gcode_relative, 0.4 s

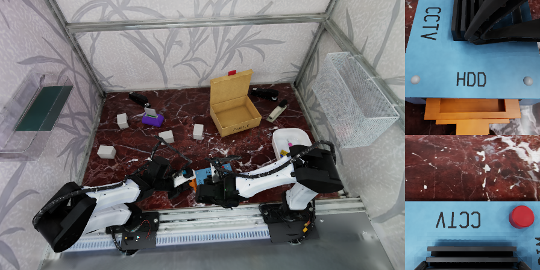R 142 -31 51, 69 11 -71, 16 -99 1, 64. L 130 84 30, 14 -75 -65, -98 -17 -1, 21. Camera -199 32 872, 57 -2 -82, -6 -100 -2

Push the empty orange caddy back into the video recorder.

T1 G91 G1 X-3.4 Y11.7 Z4.6 A2.8 B0.4 C0.7 S22.3
T2 G91 G1 X1.0 Y-13.4 Z6.3 A-1.5 B-1.0 C-1.3 S0.0
